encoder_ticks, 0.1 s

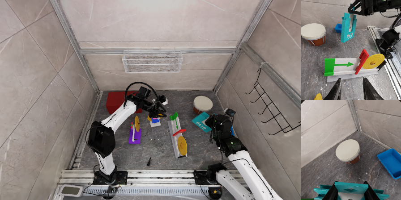R joints 12 44 40 -25 29 37, 284 -330 249, 85 -32 -42, -48 -81 -34, 42. L joints -28 104 92 -44 56 43, 313 -24 253, -13 -88 -45, -99 8 13, 35. Camera -116 60 901, 64 0 -77, 0 -100 0
2186,2545,2504,1768,2382,2467,42,1729,3232,3094,1551,2687,2537,35

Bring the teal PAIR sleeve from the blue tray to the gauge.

2207,2491,2468,1814,2320,2434,0,1692,3301,3155,1587,2684,2525,36
